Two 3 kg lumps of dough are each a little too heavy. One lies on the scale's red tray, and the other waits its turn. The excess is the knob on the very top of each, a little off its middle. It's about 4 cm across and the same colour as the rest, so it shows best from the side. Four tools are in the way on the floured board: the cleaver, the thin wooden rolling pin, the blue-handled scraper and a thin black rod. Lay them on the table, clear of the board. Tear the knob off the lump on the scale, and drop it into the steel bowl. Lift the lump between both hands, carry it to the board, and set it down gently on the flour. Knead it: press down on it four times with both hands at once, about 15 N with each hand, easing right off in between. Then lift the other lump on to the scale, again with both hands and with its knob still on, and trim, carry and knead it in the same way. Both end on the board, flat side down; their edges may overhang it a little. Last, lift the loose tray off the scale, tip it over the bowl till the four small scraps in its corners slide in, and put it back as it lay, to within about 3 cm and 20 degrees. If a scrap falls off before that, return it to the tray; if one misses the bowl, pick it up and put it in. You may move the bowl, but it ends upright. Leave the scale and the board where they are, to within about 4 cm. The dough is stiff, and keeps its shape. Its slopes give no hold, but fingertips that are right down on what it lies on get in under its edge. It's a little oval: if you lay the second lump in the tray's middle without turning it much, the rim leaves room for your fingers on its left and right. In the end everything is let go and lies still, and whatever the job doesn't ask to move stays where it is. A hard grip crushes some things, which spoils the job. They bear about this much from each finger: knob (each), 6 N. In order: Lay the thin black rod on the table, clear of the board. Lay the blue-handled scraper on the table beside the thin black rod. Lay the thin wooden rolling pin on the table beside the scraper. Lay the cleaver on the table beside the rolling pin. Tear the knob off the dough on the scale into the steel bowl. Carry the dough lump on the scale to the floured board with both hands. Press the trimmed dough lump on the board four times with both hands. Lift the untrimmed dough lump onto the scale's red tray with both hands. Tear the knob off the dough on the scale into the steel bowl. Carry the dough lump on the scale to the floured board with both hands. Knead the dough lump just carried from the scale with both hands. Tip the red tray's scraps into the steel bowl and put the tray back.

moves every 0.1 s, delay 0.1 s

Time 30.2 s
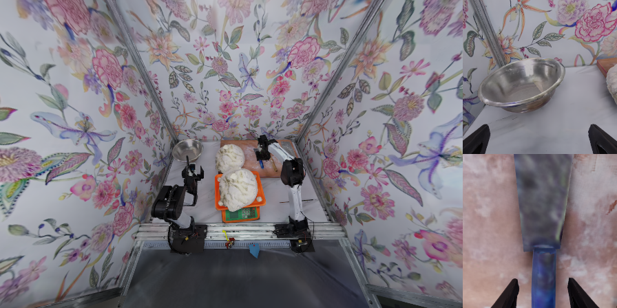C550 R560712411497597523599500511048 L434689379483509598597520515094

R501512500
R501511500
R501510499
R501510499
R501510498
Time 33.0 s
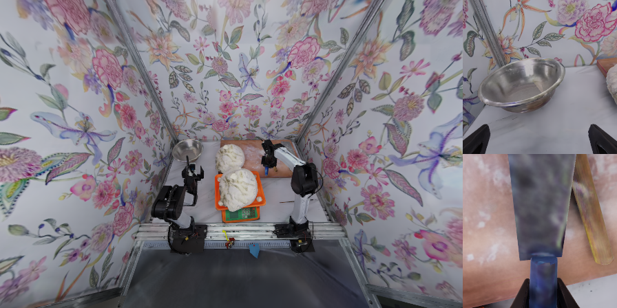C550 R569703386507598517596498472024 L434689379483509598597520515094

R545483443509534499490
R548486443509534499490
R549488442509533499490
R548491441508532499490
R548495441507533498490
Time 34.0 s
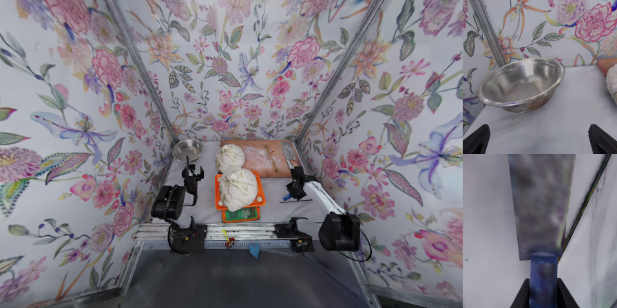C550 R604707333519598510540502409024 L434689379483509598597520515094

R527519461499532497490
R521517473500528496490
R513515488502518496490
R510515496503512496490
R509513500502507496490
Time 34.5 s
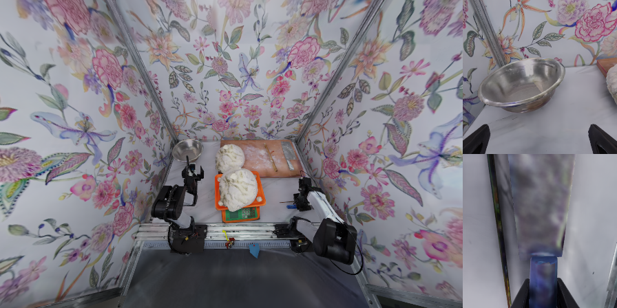C550 R612717318520598499505498400024 L434689379483509598597520515094

R508511502502504496490
R508505503503502496490
R505501501502502497490
R503499500
R503499498
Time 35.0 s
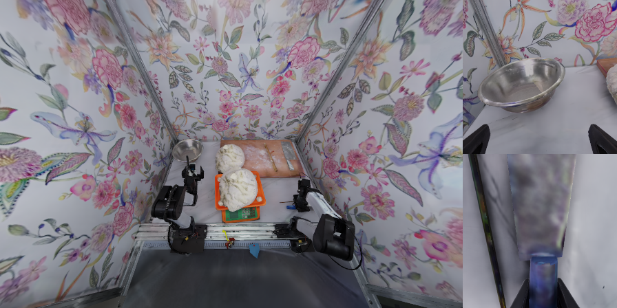C550 R613721319522597499501499400024 L434689379483509598597520515094

R503499498
R503499498
R503499498
R503499498
R503499499
R502499499
R502499499
R502499499
R502498499500499498514
R501498499500499499514
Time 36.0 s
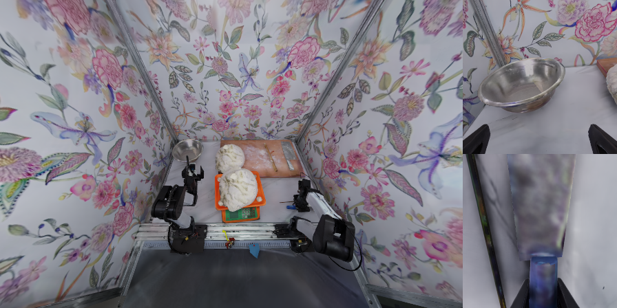C550 R613721318523597500499500400024 L434689379483509598597520515094

R501496500500499499513
R499495502
R498480501
R498464502
R497455506501496501500
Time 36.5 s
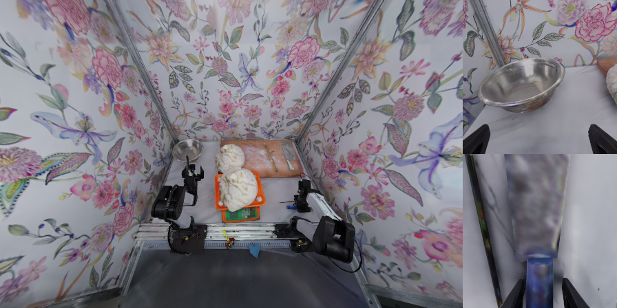C550 R614718318525597500499500400037 L434689379483509598597520515094

R496455506500493502500
R489467515498483502508
R483474527497472502508
R477479548498463502509
R476481563499460502506
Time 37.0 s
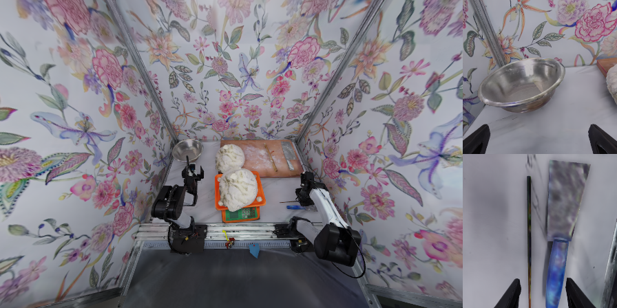C550 R613704326526596506515502401045 L434689379483509598597520515094

R473483576501458502508
R470485585503457502506
R467487589504457503507
R466488591504456503505
R465492590504456503500
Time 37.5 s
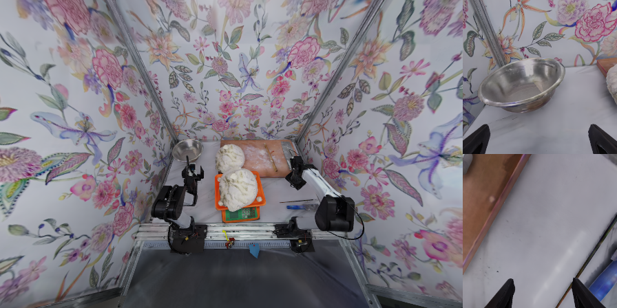C550 R605700354523596515560498420057 L434689379483509598597520515094

R464495590504455503500
R463500587504453503500
R462503586503452502500
R461505582503452502500
R461506579503452503500
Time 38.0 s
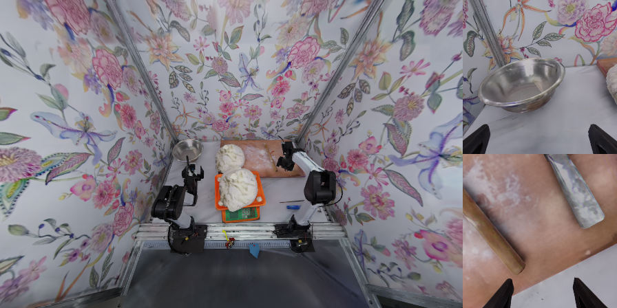C550 R596700388513596525591498459059 L434689379483509598597520515094

R464505565502456503500
R467504554501460503500
R471502534499468503500
R474502522499474504500
R477502508498482504500
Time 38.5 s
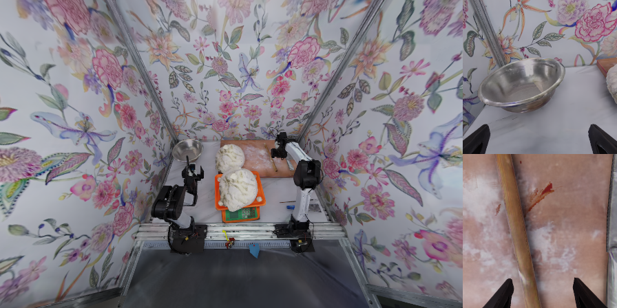C550 R589702412503595531600497500059 L434689379483509598597520515094

R480503503498487505500
R482503502498491505500
R482503503499493505500
R483502504499494505500
R483502504500495505500
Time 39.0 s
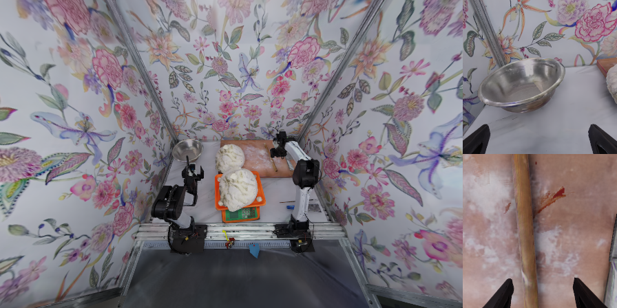C550 R588702413500595530599497510059 L434689379483509598597520515094

R485502503500496505500
R490502501500497504500
R495501501
hold
hold
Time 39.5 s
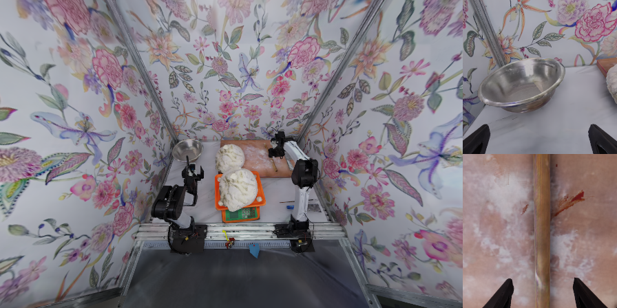C550 R583703413495596529599501514059 L434689379483509598597520515094

R502500502
R502500502
R502500502
R502499502
R502499502
R502499501
R502499501
hold
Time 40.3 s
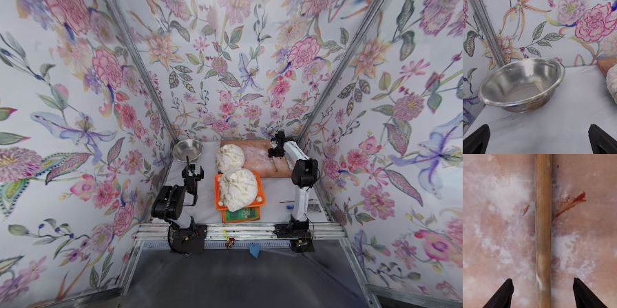C550 R583703413494595529599502514059 L434689379483509598597520515094

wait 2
R500504504500500499496
R499509507
R499520510500500499487
R499529509499500499489
R499527506499500500494
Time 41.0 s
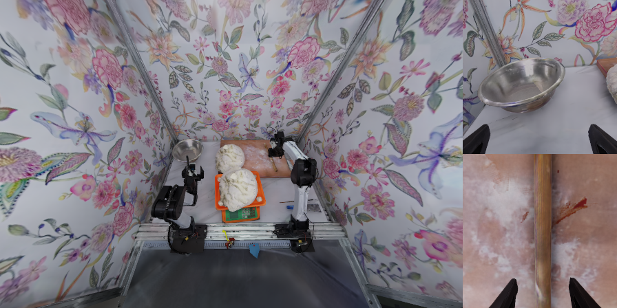C550 R583706416494595530599502514048 L434689379483509598597520515094

R500523503
R500517500
R500516498
R500514496
R501513495
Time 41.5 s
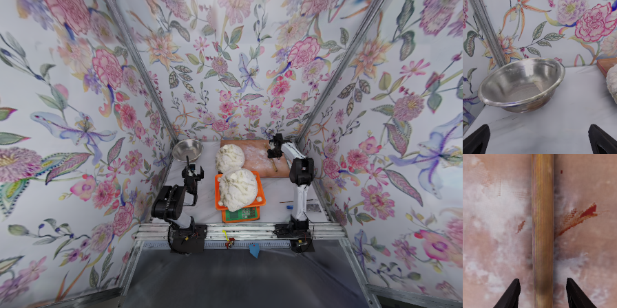C550 R583712418494595531599502514045 L434689379483509598597520515094

R501510495
R501510495
R501510494
R501510494
R501508494
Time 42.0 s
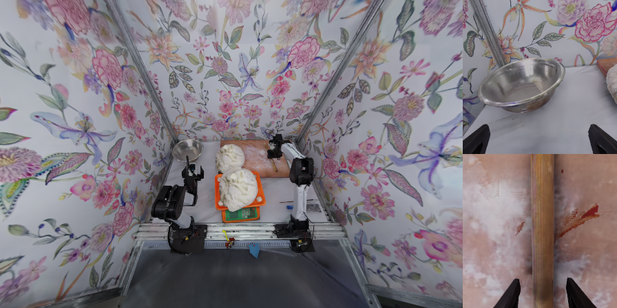C550 R583713418494595531599502514045 L434689379483509598597520515094

R500505496
R500502498
hold
hold
hold
R500501500500500500460
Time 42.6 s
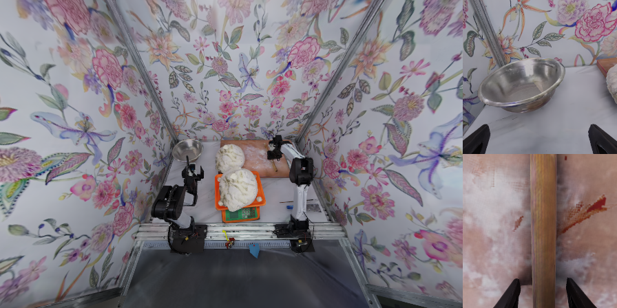C550 R583715417494595529599502514045 L434689379483509598597520515094

R500501500500500500460
R500501500500500500477
R500499500500500500480
R500497500500500500480
R500495500500500500480
R500483500
R500472500
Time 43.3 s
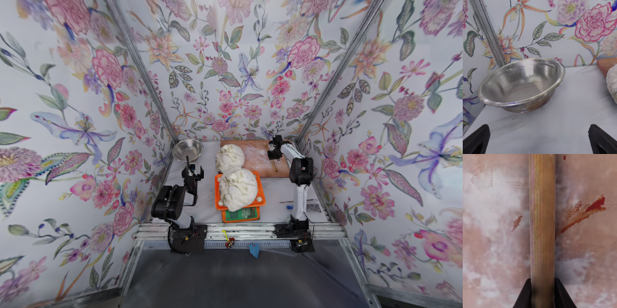C550 R583715417495596529599501514021 L434689379483509598597520515094

R501465496501506499490
R502462494502513499490
R505465479502523499490
R507460468504531499490
R509456454506537498490
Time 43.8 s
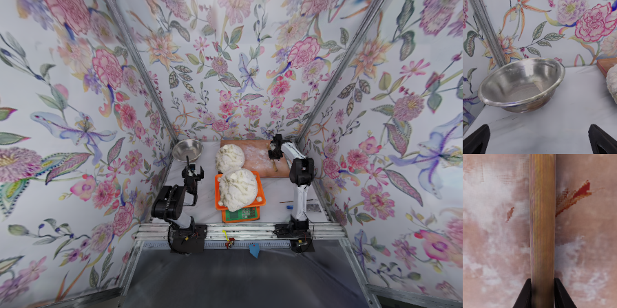C550 R584712412499597525600500502021 L434689379483509598597520515094

R511455451509541498490
R514461446511543498490
R516469442511544498490
R518477437510544498490
R518481435510544498490
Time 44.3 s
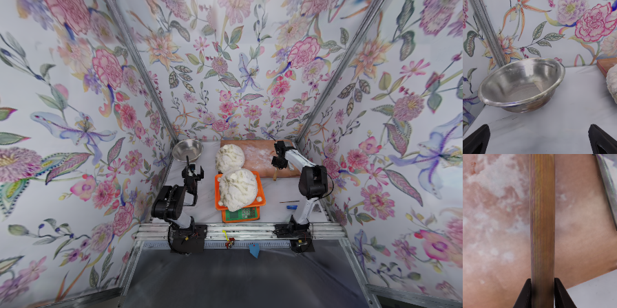C550 R589705386514597521591496458021 L434689379483509598597520515094

R518486433510544498490
R518490432510544498490
R518497433509544498490
R517503434507544498490
R515510441505544498490
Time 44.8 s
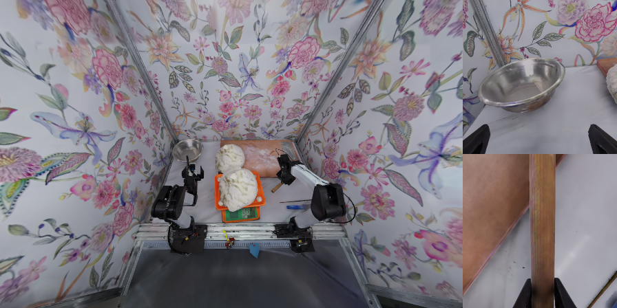C550 R595706357525596515559498419021 L434689379483509598597520515094

R513515448504543498490
R510516462504538498490
R507515473504533498490
R505513488505524498490
R504513497505516498490
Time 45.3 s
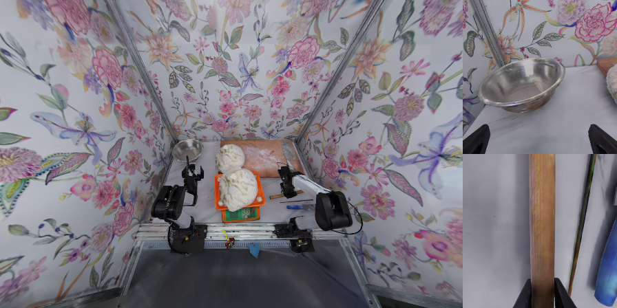C550 R598715338529596501517496402021 L434689379483509598597520515094

R503513501504510498490
R503512501503506497490
R503505502503504498490
R503499502503503498490
R502498501502502498490
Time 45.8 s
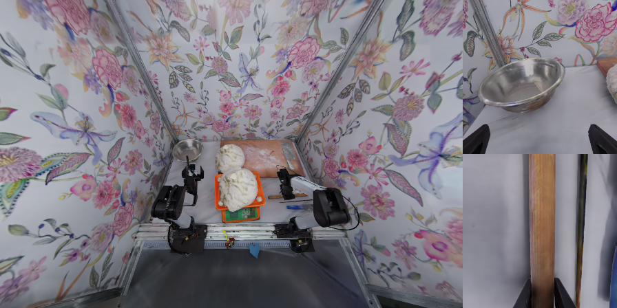C550 R599720337529596500507498400021 L434689379483509598597520515094

R502498501
R502498500
R502498500
R502498500
R502498500
R502498500
R502499500
R502499500
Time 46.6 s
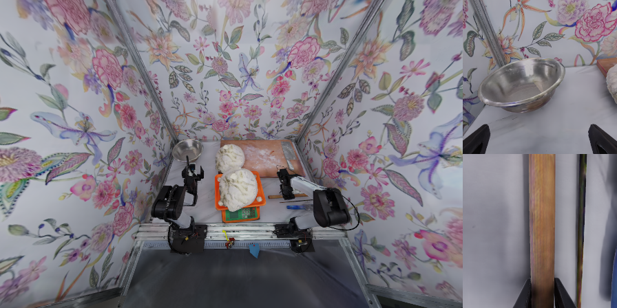C550 R599720337530595501506499400021 L434689379483509598597520515094

R502499500
R502499501
R502499501
R502498501500500499514
R502497501500500499514
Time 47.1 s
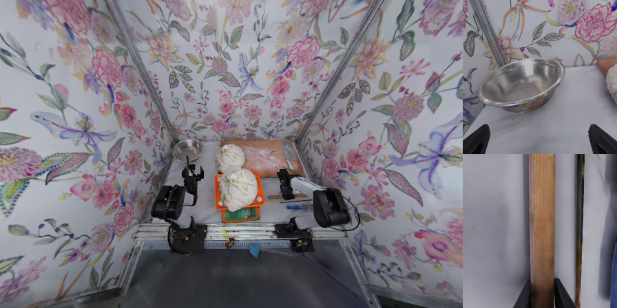C550 R599720337530595501505499400021 L434689379483509598597520515094

R502496501500499499513
R499496499
R497478499499499502500
R496459499499499503500
R496448502499495503500
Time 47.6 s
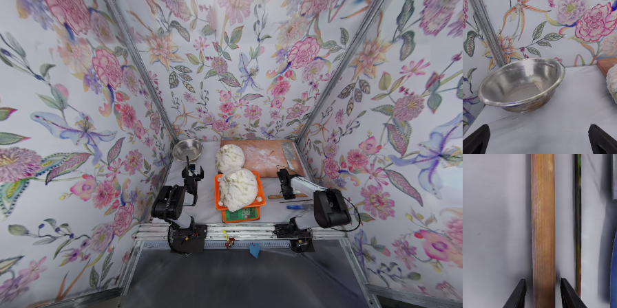C550 R600718338534594503505501400034 L434689379483509598597520515094

R497448502497491502500
R502462507494480500511
R506472515492469499511
R511479531494461498514
R514483545495456498508
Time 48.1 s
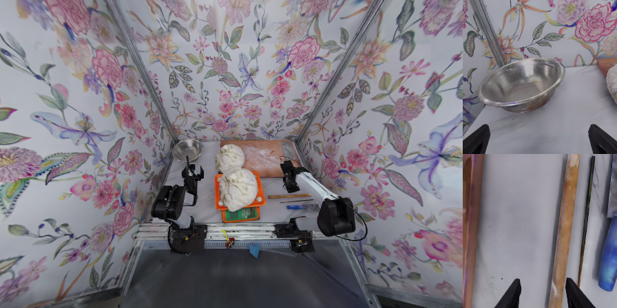C550 R601701345534593512520505402046 L434689379483509598597520515094

R515487558497453498512
R514491566498450499508
R512495572500448500510
R511497576502447501507
R509502577503446502500
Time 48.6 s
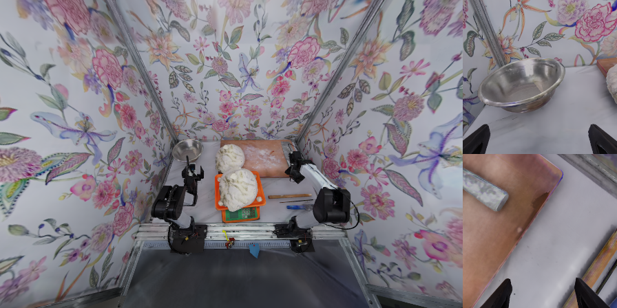C550 R610698365531592523563498423063 L434689379483509598597520515094

R508505578504446502500
R506506577505445502500
R504505575506445503500
R502501565507450503500
R499497557507454503500
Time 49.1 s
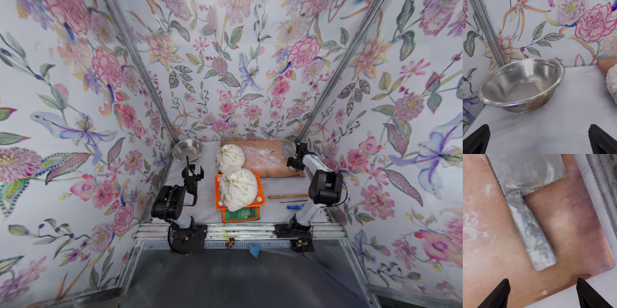C550 R618703391515592535594497467066 L434689379483509598597520515094

R495494541506463504500
R492494530505470504500
R490496516503479505500
R489498509502485506500
R490500506501490506500
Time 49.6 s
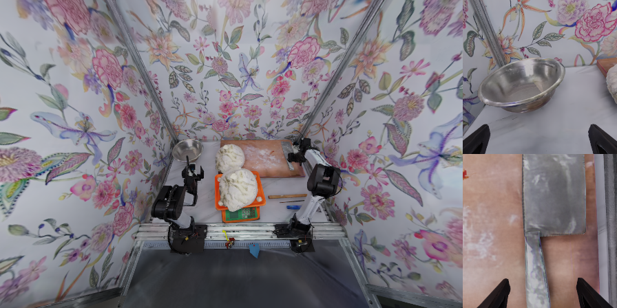C550 R619701403505591542600496498066 L434689379483509598597520515094

R491500506502492506500
R492500507502493506500
R492499507502493507500
R493499507502494506500
R494499505502496505500
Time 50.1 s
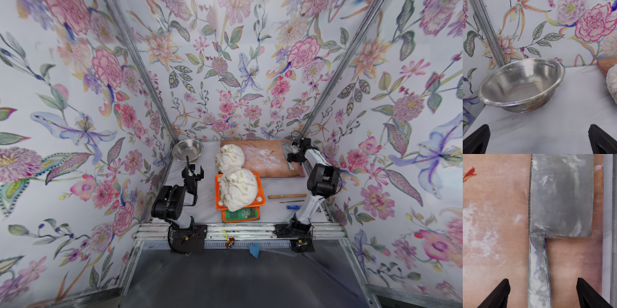C550 R619702404501591542600497503066 L434689379483509598597520515094

R494499502501497504500
R495499501501498503500
R498500500
hold
hold
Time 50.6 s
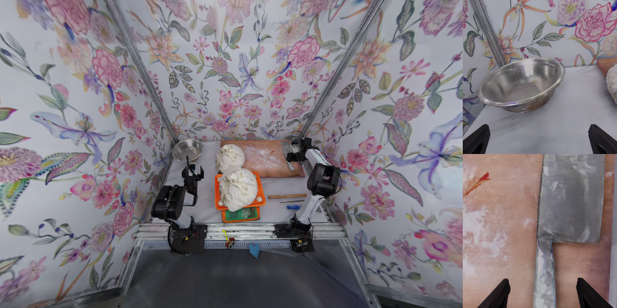C550 R617701405495590543600502507066 L434689379483509598597520515094

hold
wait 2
R501506505499501499494
R501510510499501499494
R502522514500502499486
R502529515500502499490
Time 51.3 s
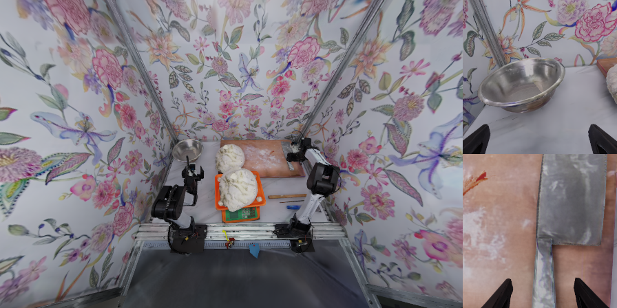C550 R617704406495591542600502507058 L434689379483509598597520515094

R503526512501502499494
R502522508
R501516504502502498500
R501514502
R501511501
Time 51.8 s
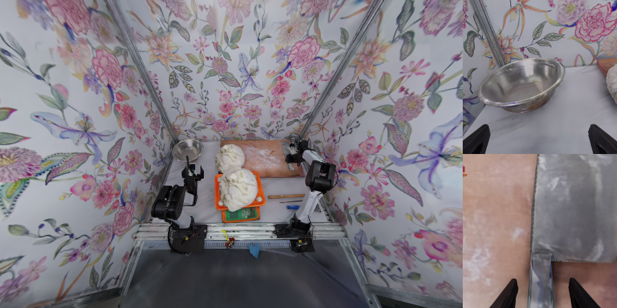C550 R618712409495590542600502507050 L434689379483509598597520515094

R500507501
R500505501
R500506499
R499506499
R499506498
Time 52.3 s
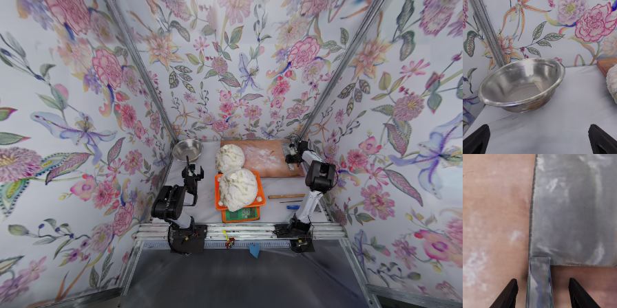C550 R618713410496590544600502506050 L434689379483509598597520515094

R499505498
R498503499
R498502501
R498501501
hold
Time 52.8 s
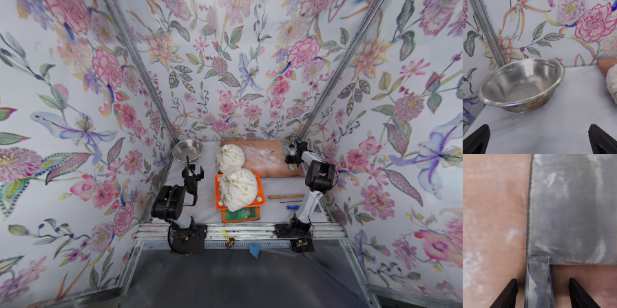C550 R618714409497590543600501505050 L434689379483509598597520515094

hold
hold
hold
R500500500500500501460
R500501500500500501460
R500500500500500501469
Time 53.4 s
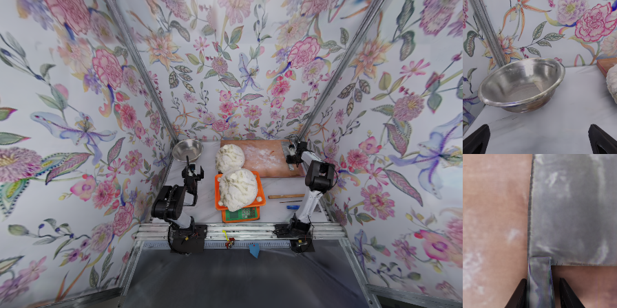C550 R618714409497590543600501505028 L434689379483509598597520515094

R501499500500500500475
R501497500500500500475
R501494500500500500475
R501483499
R500471499
R497460495
R495450492
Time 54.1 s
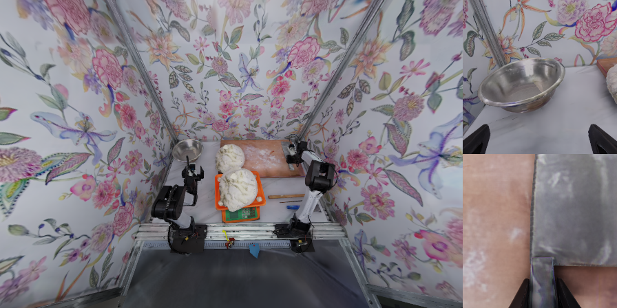C550 R618714409496591542600502505026 L434689379483509598597520515094

R490448488
R486445485504500499490
R489449492506500499490
R495456500508500498490
R501463506509500498490
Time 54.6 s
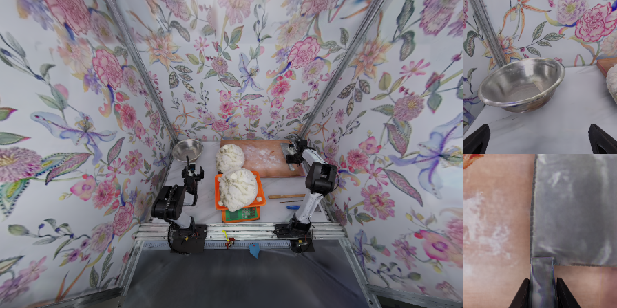C550 R613707403495593535600504505026 L434689379483509598597520515094

R503466508509501498490
R503465509510500498490
R503465510511500498490
R503466510511500498490
R503471510509500498490
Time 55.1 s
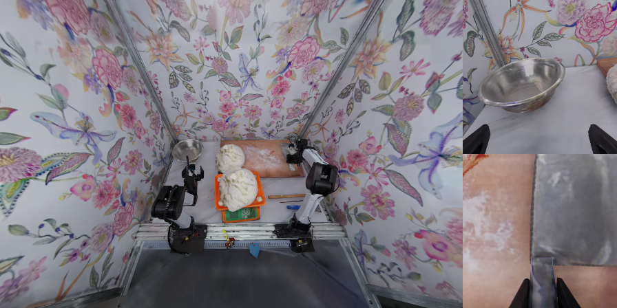C550 R613705402495593536600503505026 L434689379483509598597520515094

R503482509507500499490
R502493508504500499490
R502499505
R501500503
R501501503
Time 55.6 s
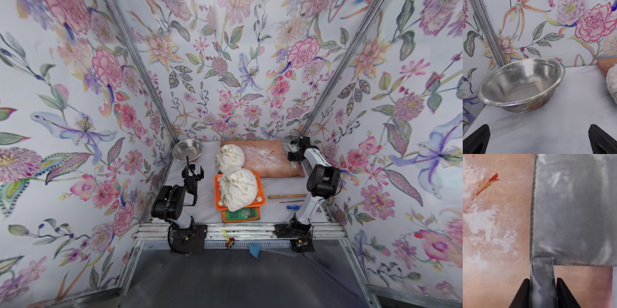C550 R614698404497591542600501505026 L434689379483509598597520515094

R501501502
R501501502
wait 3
R500502500
R500502500
R500503500
R500503500
R500503500
R500502500
R500502500
R497504496499504500490
R495506493499508500490
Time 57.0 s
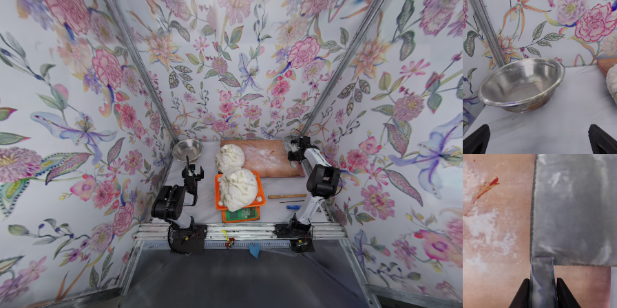C550 R614698404497590543600501505026 L434689379483509598597520515094

R488508482499518500490
R480509470499527500490
R473503460499535500490
R473492459502541499490
R477486461505545497490
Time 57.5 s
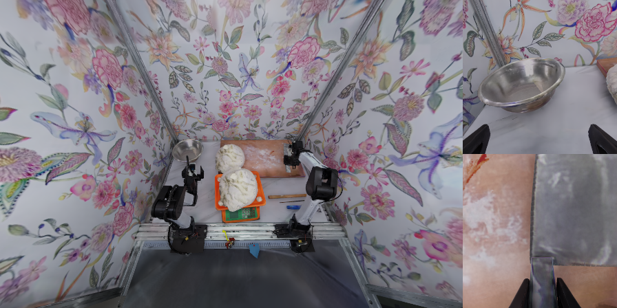C550 R606703396505592538598502482026 L434689379483509598597520515094

R481487459505547496490
R485494455502548496490
R488499451500548496490
R491506447497548496490
R494509444496548495490
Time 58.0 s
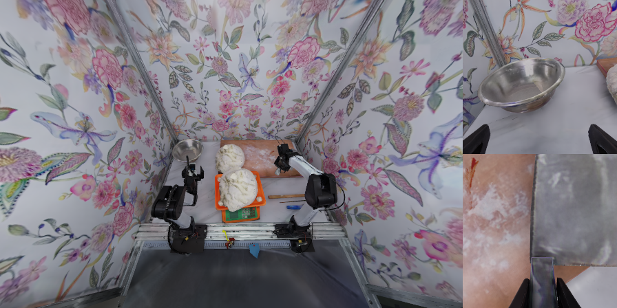C550 R592700386522591536579506438026 L434689379483509598597520515094

R497514444495548494490
R500520444494548492490
R505528448492545491490
R509536451491543490490
R514534457490534489490
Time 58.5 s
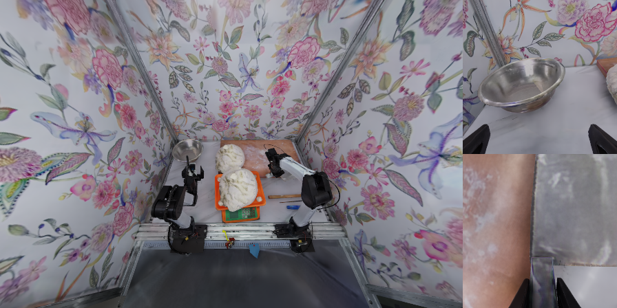C550 R583705374530593522537510408026 L434689379483509598597520515094

R517530462491526488490
R518528465490517488490
R518531465489510489490
R517531466488506490490
R515530466487504491490
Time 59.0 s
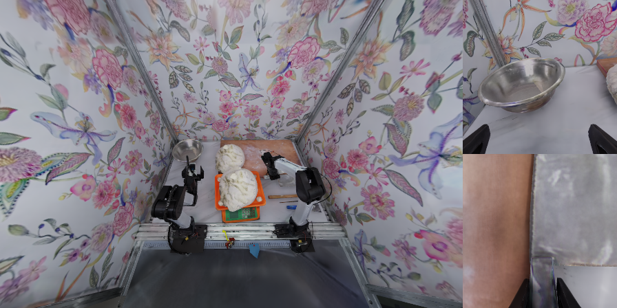C550 R583713372537592516513512402026 L434689379483509598597520515094

R514524467486503492490
R514519466486502492490
R514519466485501492490
R514519466485501492490
R514519466485501492490
R514519466485501492490
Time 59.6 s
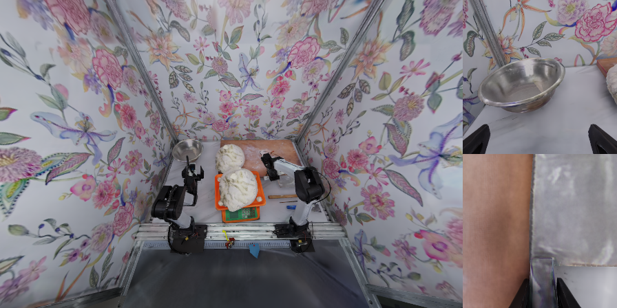C550 R583715372538591516511513401026 L434689379483509598597520515094

R514518468486501492490
R514517468486501493490
R514517468485500493490
R514510468485500493490
R514503468485500493490
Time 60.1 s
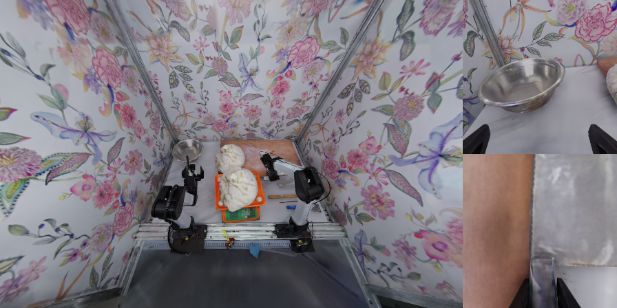C550 R583715371538591516510513401026 L434689379483509598597520515094

R513500467485500493490
R514496465485500493490
R514497466485500493490
R514498468485500493490
R514498468485499493490
R514498469486499493490
R514498470486499492490
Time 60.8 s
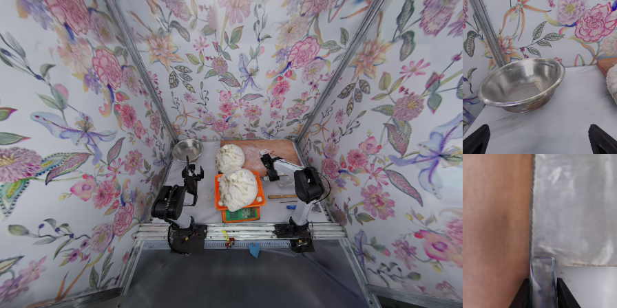C550 R583715371538591515509512401026 L434689379483509598597520515094

R514498470486499493490
R514498470486499493490
R514498470486499493490
R514498471487499493490
R512498477490499493490
R510498483492499494490
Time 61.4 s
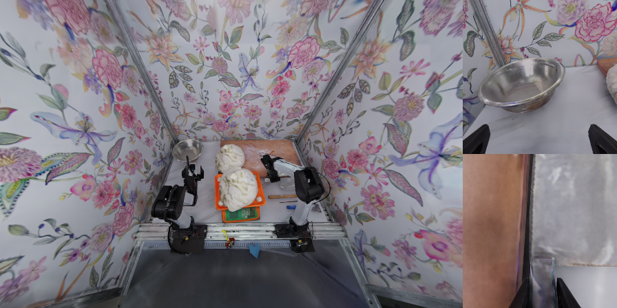C550 R584715367540591509510505401026 L434689379483509598597520515094

R508497489495499495490
R506497494498499496490
R505497498499500497490
R503498500
R502498501
